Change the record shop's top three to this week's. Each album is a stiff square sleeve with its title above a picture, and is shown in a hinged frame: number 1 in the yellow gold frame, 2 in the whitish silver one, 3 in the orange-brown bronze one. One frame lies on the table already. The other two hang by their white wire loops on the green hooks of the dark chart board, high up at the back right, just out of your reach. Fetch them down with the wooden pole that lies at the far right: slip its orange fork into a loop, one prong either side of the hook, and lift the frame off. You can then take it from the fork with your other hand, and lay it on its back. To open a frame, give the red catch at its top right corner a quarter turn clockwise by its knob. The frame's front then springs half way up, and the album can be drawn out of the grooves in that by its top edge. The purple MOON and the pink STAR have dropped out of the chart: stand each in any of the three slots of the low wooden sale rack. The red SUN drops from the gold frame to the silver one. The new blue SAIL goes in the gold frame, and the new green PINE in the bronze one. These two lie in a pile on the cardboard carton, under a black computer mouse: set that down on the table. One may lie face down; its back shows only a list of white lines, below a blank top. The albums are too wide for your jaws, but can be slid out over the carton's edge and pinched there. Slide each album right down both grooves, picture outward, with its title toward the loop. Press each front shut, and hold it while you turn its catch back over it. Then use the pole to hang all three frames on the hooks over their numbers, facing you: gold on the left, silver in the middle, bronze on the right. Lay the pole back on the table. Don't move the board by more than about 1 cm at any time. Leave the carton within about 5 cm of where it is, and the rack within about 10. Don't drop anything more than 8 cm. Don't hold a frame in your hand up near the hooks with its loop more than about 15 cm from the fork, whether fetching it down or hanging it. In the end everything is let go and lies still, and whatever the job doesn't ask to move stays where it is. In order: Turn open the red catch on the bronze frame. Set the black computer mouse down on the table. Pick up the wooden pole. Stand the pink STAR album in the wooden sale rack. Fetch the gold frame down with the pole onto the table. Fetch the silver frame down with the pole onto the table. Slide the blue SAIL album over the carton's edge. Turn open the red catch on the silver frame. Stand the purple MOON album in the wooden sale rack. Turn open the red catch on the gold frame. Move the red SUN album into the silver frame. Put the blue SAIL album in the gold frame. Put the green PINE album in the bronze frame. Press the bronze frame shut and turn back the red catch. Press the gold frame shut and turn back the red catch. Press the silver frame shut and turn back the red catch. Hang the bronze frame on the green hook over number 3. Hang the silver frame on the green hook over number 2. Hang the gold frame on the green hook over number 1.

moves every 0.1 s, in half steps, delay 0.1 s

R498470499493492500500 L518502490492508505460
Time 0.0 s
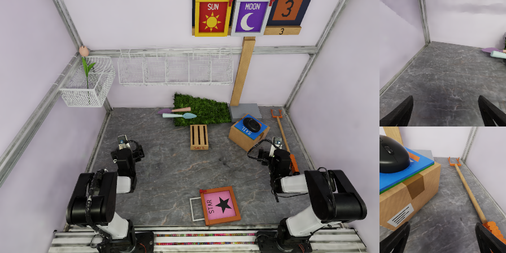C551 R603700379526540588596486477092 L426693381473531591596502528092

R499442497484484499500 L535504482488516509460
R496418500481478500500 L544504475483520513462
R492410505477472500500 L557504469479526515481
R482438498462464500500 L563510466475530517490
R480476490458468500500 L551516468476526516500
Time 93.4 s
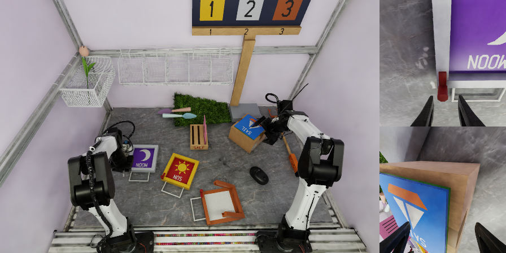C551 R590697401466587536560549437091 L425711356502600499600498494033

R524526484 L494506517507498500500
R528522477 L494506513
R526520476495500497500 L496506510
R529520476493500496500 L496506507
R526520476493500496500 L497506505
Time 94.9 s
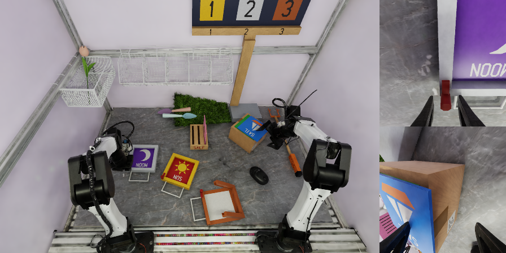C551 R596698396464585538560552439091 L424712358502600503600498495033

R512518484490502496500
R511518486490502496500
R508518486492502497500
R509516489493502496500
R508516491492502497500
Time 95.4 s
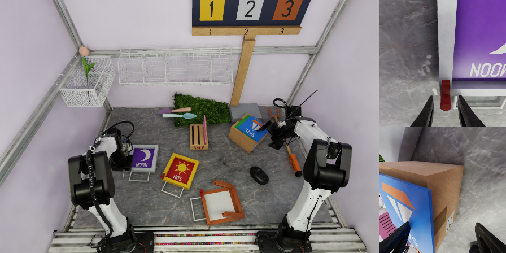C551 R596698396464585538560552440091 L424712358502600503600498495033

R506516490492502497500
R506516490492502497500
R506514490492502497500
R505516491492502497500
R505514491492502497500
R505514491494502499500
R505514491494502499500
R505514491494502499500
R504514493494502499500
R504514493494502499500
R504514493494502499500
R504514493494502499500
R504514493494502499500 L500498500500500500466
R504514493494502499500 L500498500500500500466
R503514492494502499500 L500498500500500500487
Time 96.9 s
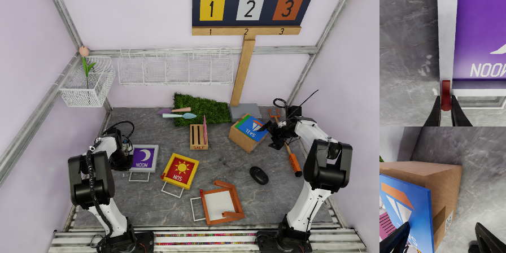C551 R597698396464585537561552440091 L424712358502600503600498495013

R501514494494502499500 L500498500500500500488
R501514494494502499500 L499498502500500500488
R503514495494502499500 L499498502500500500488
R507516488494502499500 L499498502501528503490
R512516484 L499498502501554503490
R515516479 L499498502500582504490
R519516474494502499500 L499498502500598504490
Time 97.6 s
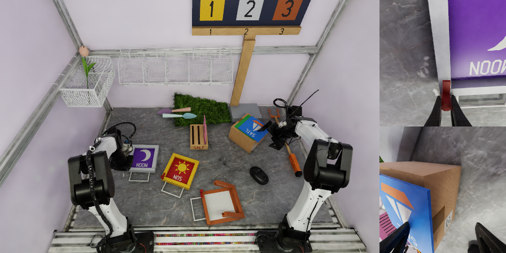C551 R597698395464586537561552440092 L424712358502600503598498481012

R519516474494502499500 L499498502501608506490
R517516473494502499500 L500500500500614507490
R511516479494500499500 L502500501500616507490
R506514483494500499500 L502500501500618507490
R501498487494500499500 L502500501500612507490
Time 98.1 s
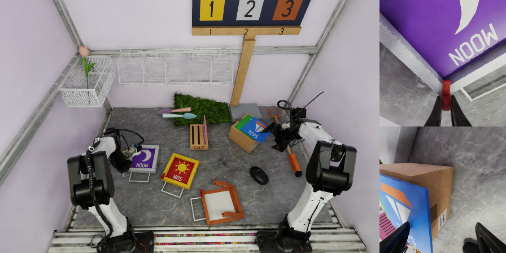C551 R600698393465586538560552439092 L424712358503600503570500428012

R498486487493500500500 L501502498500602507490
R497476489493500500500 L502502497499588506490
R495476492 L504502498499564506490
R492470502 L504502498500552504490
R485460517510496504500 L504502498500546504490
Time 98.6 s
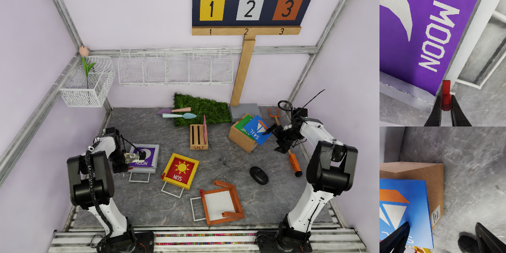C551 R603699389468589532560545434092 L424712357502600503525502403012

R480452525513494506500 L504502498500544504490
R477442537521494508500 L504502498498542503490
R475434548525494509500 L504502498498542503490
R474432554529492511500 L504502498500540504490
R474434554529492511500 L504502498498532503490
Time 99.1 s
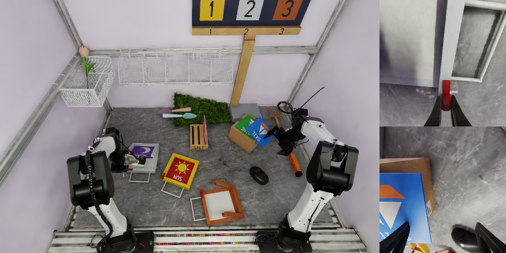C551 R604699384471593524560537429092 L424712357501600503502503400012

R471438555530492512500 L504502498498522503490
R472444553529492511500 L504502498498514503490
R472446553529492511500 L504502498498510503490
R472446553531492510500 L504502498498508503490
R472446556531492510500 L504502498498506503490
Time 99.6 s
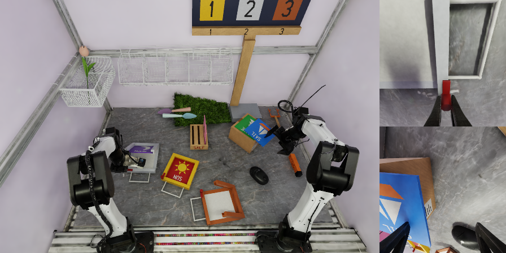C551 R604697385471593524560537429092 L424712357501600503492503400012

R476450551529494511500 L504502498
R475456544526494511500 L504502498
R478468528520494510500 L502502497
R483478516512496507500
R491484506507498504500
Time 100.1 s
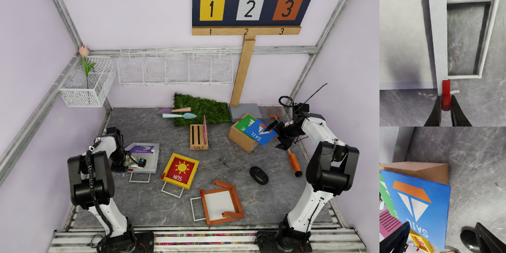C551 R602693390468589532561545435092 L424712357501600503490503401012

R496488502
R498494499
hold
hold
hold
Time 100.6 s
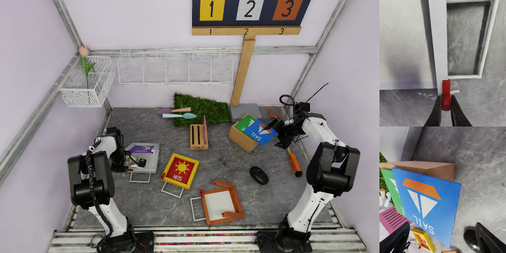C551 R601691392466587535560549437092 L424712357500600503490503401012

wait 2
R502502497
R502502497
R502502497
hold
R501502498
L500500500501500498530
L502500501501500498530
L501498503501500498523
L498494511
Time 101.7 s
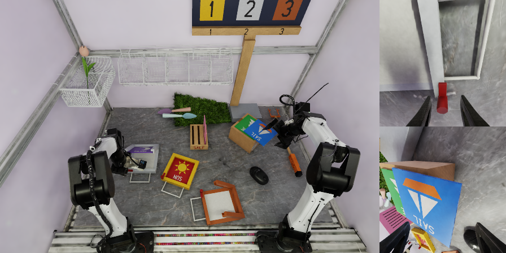C551 R601691392466587535560549437092 L424713356499600500490500401040

L498494511
L498494511
L500494512
R502502501513502510500 L501468506
R502502504522502521500 L501444498
R501502506533500530500 L504422482504500498500
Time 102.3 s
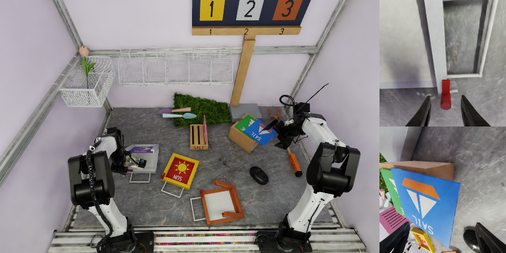C551 R600692391465587536560550437092 L424711357499600501489501401041

R505494515542500535500 L508408468508500498500
R502488523550500538500 L515414469517498496500
R499482525551498539500 L521428478524496496500
R498478527554498538500 L526456495532496494500
R499474528557496538500 L534478507536496494500
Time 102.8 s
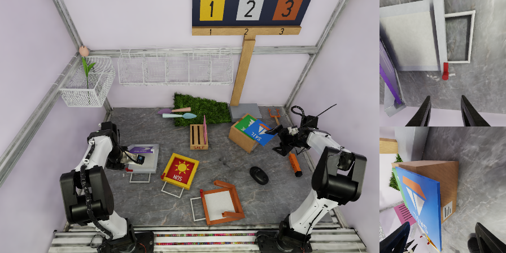C551 R602695389451570552545571446092 L425696355499599512488512401041

R499472528557496538500 L537488523544494494500
R500468526558496536500 L539486540551494494500
R499468528558496536500 L537480551556492493500
R499476525555496536500 L535474557559492492500
R498484522550494533500 L532472558558492494500
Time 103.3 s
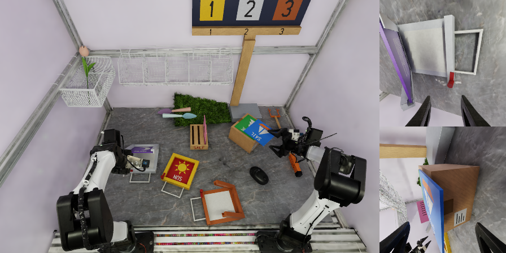C551 R602694392440541569525591468092 L432696355501594534490534406041

R498486518544494527500 L529472556554492493500
R499480513538494521500 L522470551548492495500
R501476510532496513500 L513472543538492495500
R500480504527496510500 L510472537534494495500
R500490500523496509500 L511474532533494497500
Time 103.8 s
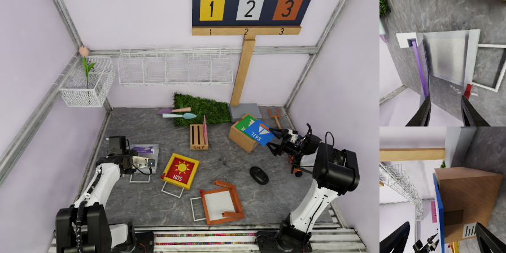C551 R601693395436517575510598486092 L437695361502584554492554416041

R499502497521496511500 L513476529533494497500
R498508496519496512500 L514474530533494497500
R497508493519496512500 L509472531533492497500
R495500492516496508500 L504472528528492496500
R496498491512496503500 L500474523523494498500
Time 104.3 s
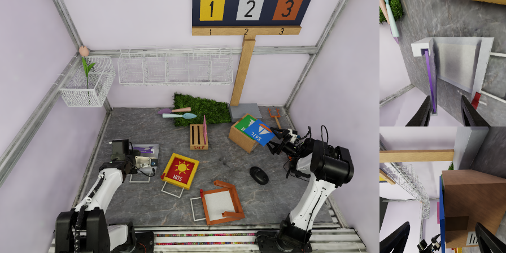C551 R602693397435506576503600494092 L440695363503578562493562422041

R497498489510498499500 L497474520520494498500
R497504489508498498500 L496478514517494499500
R497510489 L498480511514494500500
R498514492 L496482510513494498500
R499512494 L496484510510496499500
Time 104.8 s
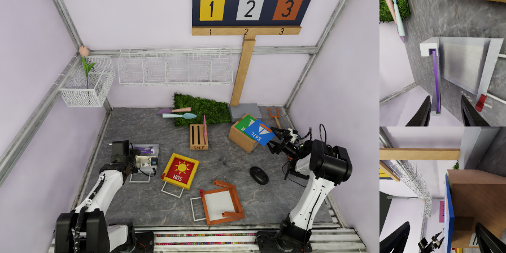C551 R601692396434501575501600500092 L440693365503574567494567426041

R500504496 L497490508507496500500
R501500498 L498496503
hold
hold
hold
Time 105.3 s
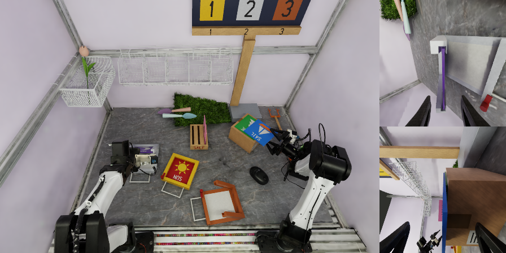C551 R601692396434500575501600501092 L440691367502571570496570429041

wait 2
L504510512
L506518525497498501500
L504518524
L502518527
L500506531
L501506533
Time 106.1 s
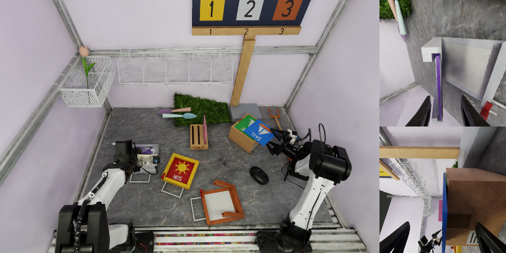C551 R601692396434500575501600501092 L441695368501573568496568427041

L499502528
L499498528
L499496528
L499500528
L499502528
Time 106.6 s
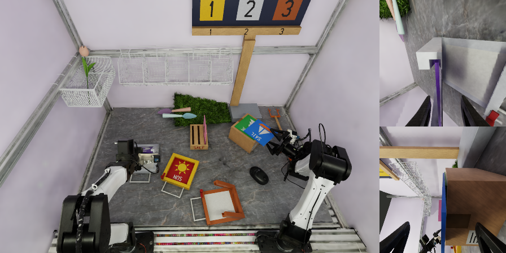C551 R601693396434501575501600500092 L441698371501573568496568427041

L499498528
L500494526
L501490522
L500488519
L499490516
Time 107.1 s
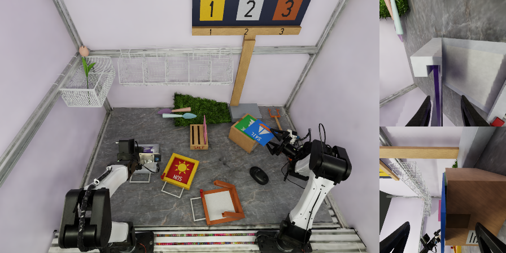C551 R601693396434501575501600500092 L441700373501573568496568427041

L499490516
L499490516
L500492512
L499498506
hold
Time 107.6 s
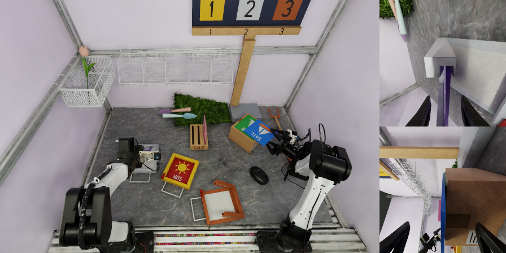C551 R601693396434501575501600500092 L441698375501572570496569428041

hold
hold
hold
hold
L500498500500498500460
L500498500500498500460
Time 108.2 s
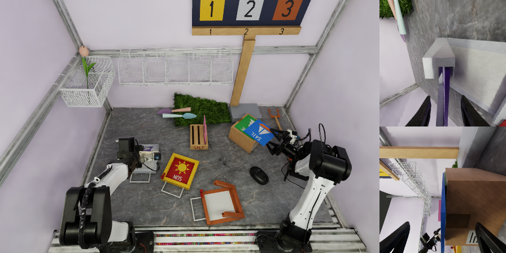C551 R601693396434501575501600500092 L441699375501572569496569428030

L500498500500498500481
hold
hold
hold
L500486481
L500470465
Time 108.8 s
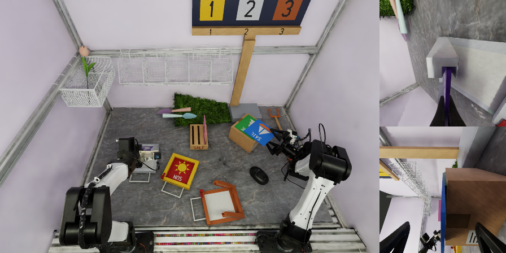C551 R601693396434501575501600500092 L441698375500572570497570428003

L499452448
L500442436
L499442429
L500446425
L498446423493502500497
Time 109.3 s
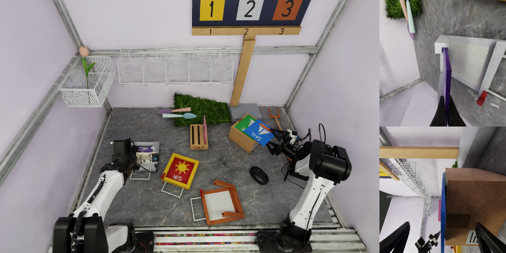C551 R601693396434501575501600500092 L441687366500570571497571430003

L498444423493502500497
L499442422493502500497
L500442420493502500497
L507442429493500496497
L513448437492498490497
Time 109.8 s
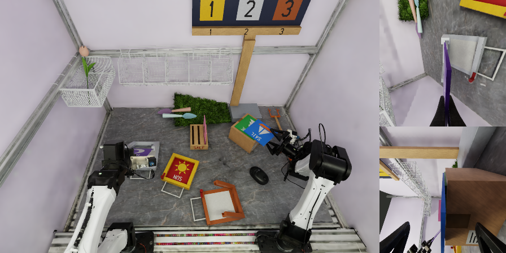C551 R601693396434501575501600500092 L441672354500569573497573431003

L532462471495490478497
L549470497498486468497
L560476521502480459497
L555472536506472457497
L555472548510468454497
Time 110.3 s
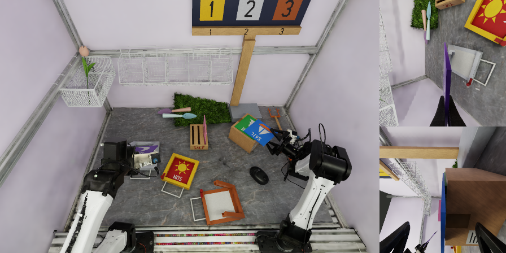C551 R601693396434501575501600500092 L450663351507568573510573432003

L555466555516466451497
L555464560519464451497
L555460563523464448497
L558462566524464449497
L557464568524464449497
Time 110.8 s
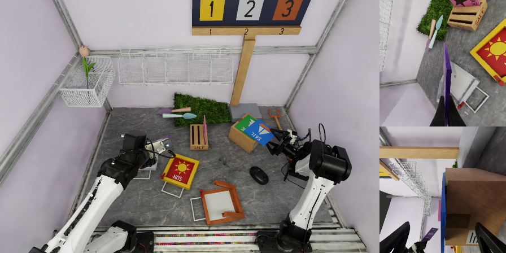C551 R601693396434501575501600500092 L464662360512564576539567437003

L557470568525464448497
L557472568525464448497
L558478566525464448497
L557486564525466448497
L555494563525466448497
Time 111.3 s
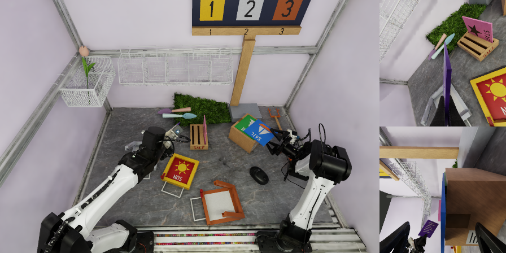C551 R601693396434501575501600500092 L477662371514554583566557452003

L555500563524466446497
L554510561523466448497
L554516561523466448497
L553516559523466448497
L551516558525466448497
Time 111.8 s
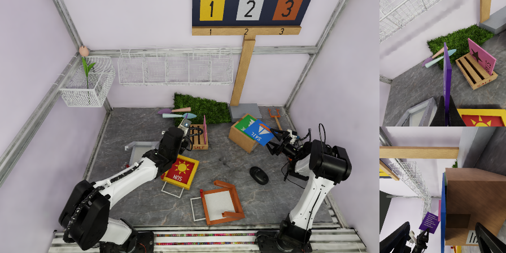C551 R601693396434501575501600500092 L490668382512544589586540469003

L532498543524474458497
L532492543524474458497
L530484542525476459497
L535492543521478462497
L530502535517482468497
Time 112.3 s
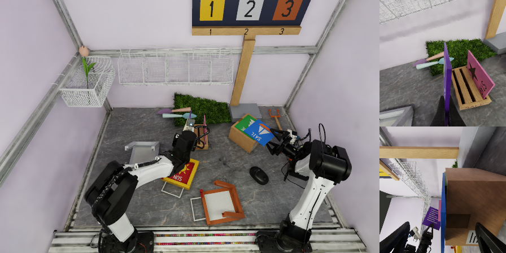C551 R601693396434501575501600500092 L499675389507535593596521485003

L522498530515482472497
L516492527515484476497
L512492522514488481497
L508494517512490484497
L508496514511490486497
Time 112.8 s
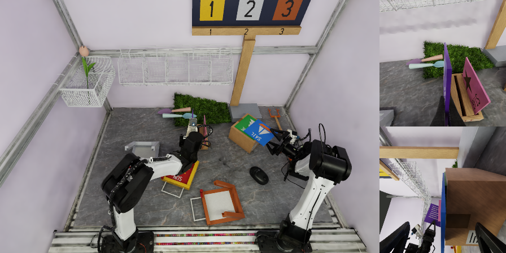C551 R601693396434501575501600500092 L504678394504530595599509493003

L509496515510492487497
L510498514509492489497
L509498512508492491497
L504496509507494493497
L500494507506496494497
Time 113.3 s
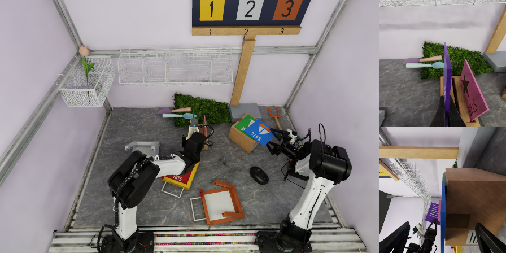C551 R601693396434501575501600500092 L506680396502527596600504496003

L497492505505496496497
L497492505504496498497
L497494505
L497494505
L498496503
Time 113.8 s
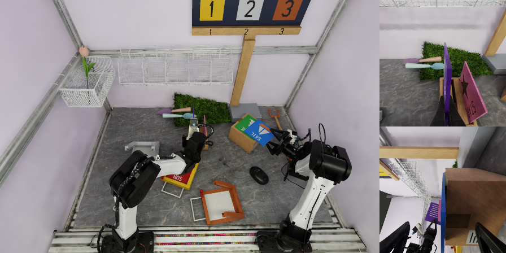C551 R601693396434501575501600500092 L506679396502526597600502497003

hold
hold
hold
hold
hold
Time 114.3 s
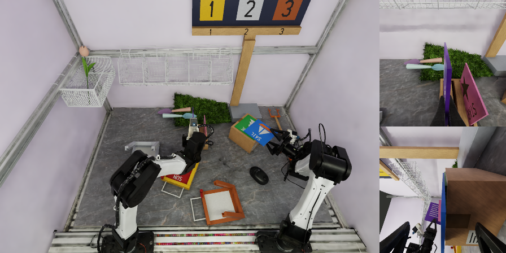C551 R601693396434501575501600500092 L506679396501525597600501499003

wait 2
L499512509
L500518514
L502524520497500501497
L502516513
L499510513
L497508512498502499497
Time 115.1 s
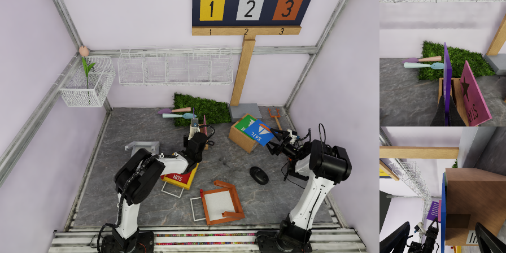C551 R601693396434501575501600500092 L507682398501526597600502499003

L499512516
L499516516496502500497
L499516516
L500514512
L499512506
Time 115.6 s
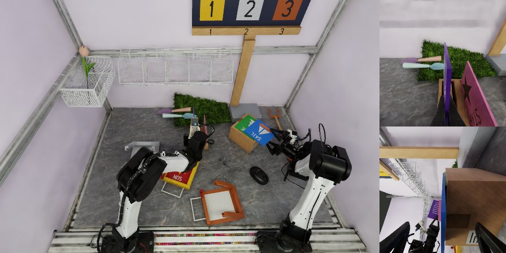C551 R601693396434501575501600500092 L507684401500526597600502499003

L498510503
L498506503
L498506503
L498506503
L499504502
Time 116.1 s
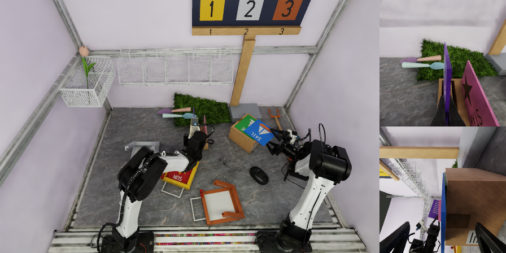C551 R601693396434501575501600500092 L507685401501527596600502499003

L499504502
L500504500
L500504500
hold
hold
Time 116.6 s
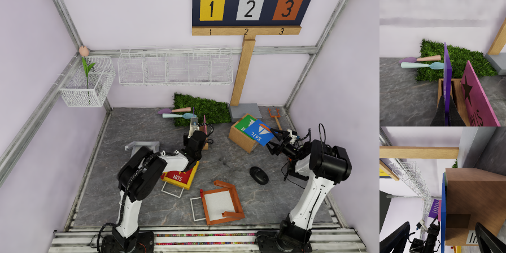C551 R601693396434501575501600500092 L507685401501527596600502498003

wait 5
L497502501
L493504500499500502497
L496504500
L496504500
L499504497
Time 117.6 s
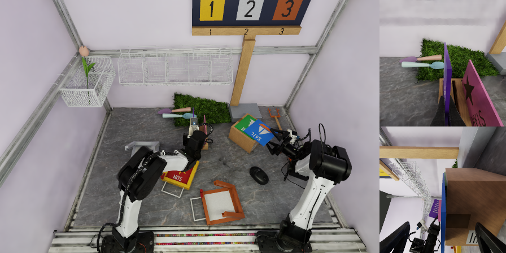C551 R601693396434501575501600500092 L506685402501528596600502498003

L499504497
L499504497
L499504497
L499504497
L499504497
L499504497
L499502497
L499504497
L499504497
L498502499
L498502499
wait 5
L500506500
L500514500497500501497
L500520500496500502497
L500526500
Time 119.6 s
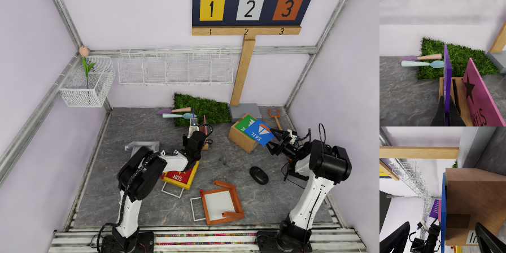C551 R601693396434501575501600500092 L506686401501528596600502498003

L499530502499500502497
L499532502504500500497
L498528503511498497497
L497522505518498497497
L498514503522498495497
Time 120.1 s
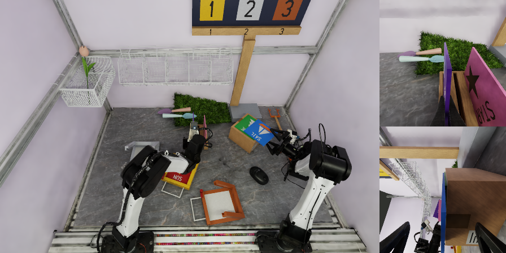C551 R601693396434501575501600500092 L506693401502529596600504497003

L496508502525496494497
L496506500524496496497
L498512496520496498497
L497518493516498501497
L498520492513498501497
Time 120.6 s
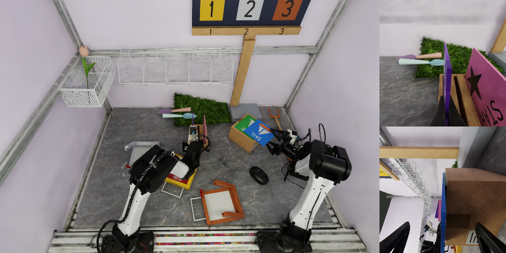C551 R601693396434501575501600500092 L506696401502516599600501498003

L496518491513498501497
L496516491513496501497
L497508493511496502497
L497504493508496503497
L496502495
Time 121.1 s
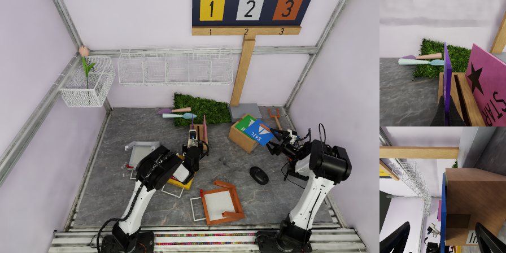C551 R601693396434501575501600500092 L505699401502510599600502498003

L496502495
L496502495
L498502496
L497502498
L497502498
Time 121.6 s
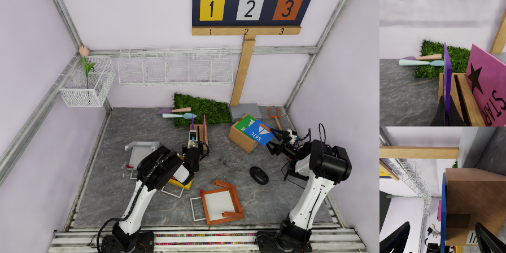C551 R601693396434501575501600500092 L506699400502508600600502498003

L497502498
L497502498
hold
hold
hold
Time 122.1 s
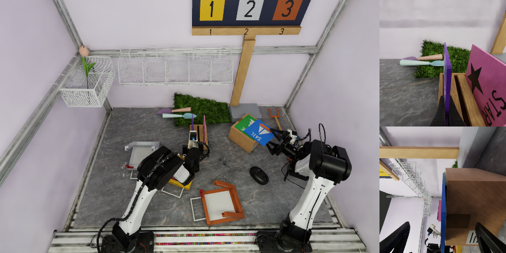C551 R601693396434501575501600500092 L505699400501508600600502499003

L497502501498500499531
L497502501498500499531
L502502501498500499522
L508498503
L508498503
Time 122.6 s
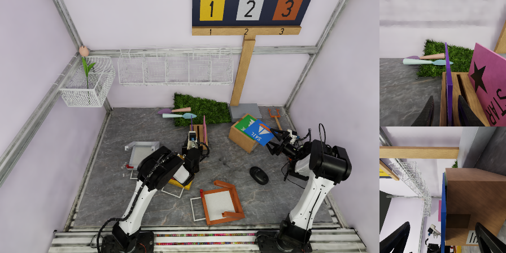C551 R601693396434501575501600500092 L504699400499508600600503501033

L508498503
L508496503
L507476481
L505458461
L500446443494504499500
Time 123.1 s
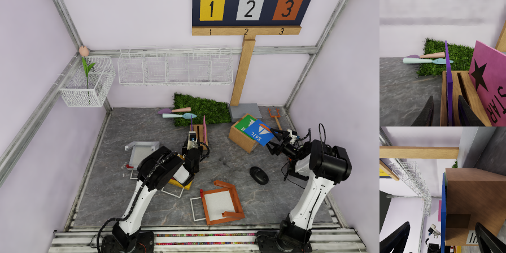C551 R601693396434501575501600500092 L504700398499510599600505501033

L497432437492504497500
L482442442483504497500
L473468445474504500500
L464500447461506506500
L463518449451508510500
